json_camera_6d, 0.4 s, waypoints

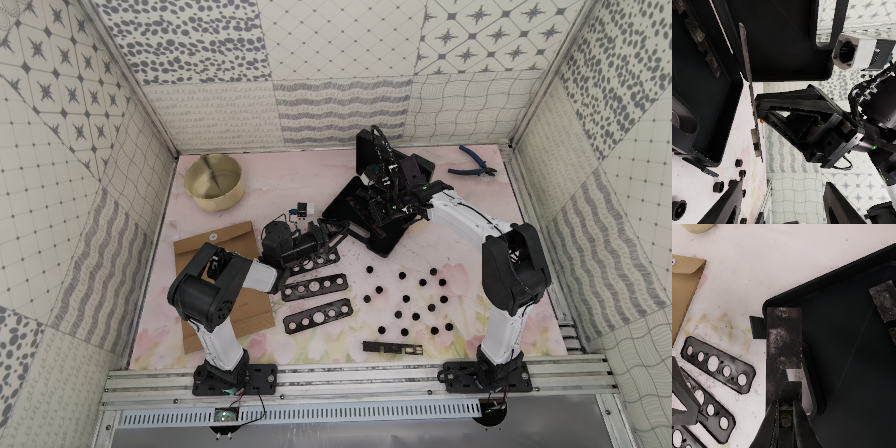R 88 -29 1009, -58 16 80, 73 -34 60, 11. L 18 15 959, 90 -35 27, 8 -48 -87, 56. Camera 977, -2 -51 -86
{"right": {"position": [0.088, -0.029, 1.009], "rotation": [-0.369, -0.926, -0.078, 0.726, -0.340, 0.598], "gripper": 0.011}, "left": {"position": [0.018, 0.015, 0.959], "rotation": [-0.438, -0.804, 0.402, 0.077, -0.479, -0.874], "gripper": 0.056}}

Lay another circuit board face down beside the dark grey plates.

{"right": {"position": [0.072, -0.025, 0.952], "rotation": [0.139, -0.988, 0.062, 0.533, 0.127, 0.837], "gripper": 0.000}, "left": {"position": [0.014, -0.006, 0.962], "rotation": [-0.499, -0.732, 0.464, -0.014, -0.528, -0.849], "gripper": 0.056}}
